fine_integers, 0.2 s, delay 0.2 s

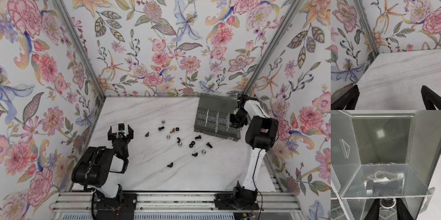R 430 -406 46, -3 -2 -100, -28 -96 2, 25. L 361 329 143, 96 29 -5, 27 -94 -23, 95. Camera -126 57 890, 64 0 -77, 0 -100 0
43006,-40648,4602,30892,-4442,-413,2481,36149,32941,14344,-20455,-672,-18870,9460

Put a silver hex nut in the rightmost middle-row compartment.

43304,-40283,5271,31099,-4337,-57,0,36160,32940,14363,-20451,-674,-18879,9460
